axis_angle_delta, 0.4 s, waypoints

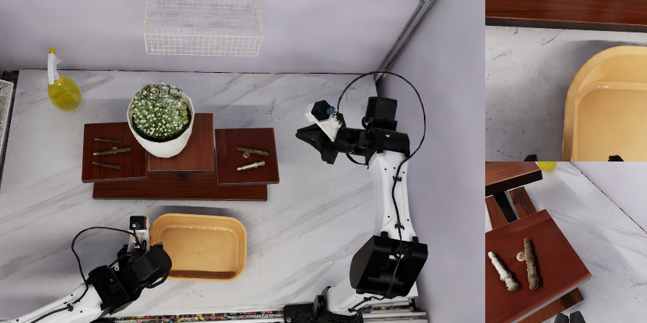R 399 -253 252, 42 75 -51, 87 -50 -1, 0. L 195 117 69, 60 -17 -78, -10 -98 15, 46. Camera -26 19 1145, 37 -13 -92, -9 -99 10

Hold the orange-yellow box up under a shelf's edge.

left position: 0.5 -0.2 -2.2; rotation: -0.01 0.80 -0.60 1.8; gripper: 4.5
